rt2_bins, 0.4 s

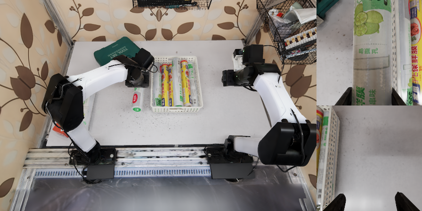R 297 -317 180, 52 0 -86, 0 -100 0, 70. L 321 97 135, 42 -4 -91, -7 -100 1, 47. Camera -194 17 839, 48 -1 -88, -1 -100 0

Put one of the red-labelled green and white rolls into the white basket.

0 128 128 128 128 128 128 61 154 46 127 129 128 125 157
